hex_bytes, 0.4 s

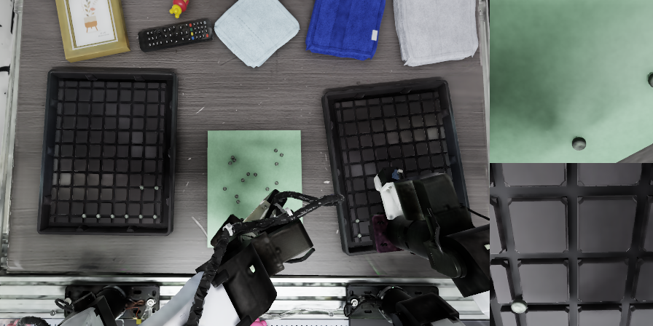R 287 555 -89, 1 100 -3, 99 -1 10, 7. L 4 560 -113, 0 100 -1, 79 -1 -61, 20. Camera 609, 1 100 7, 100 -1 0

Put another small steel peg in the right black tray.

7FD8028038018097FDFFF7FF804805800800800C80
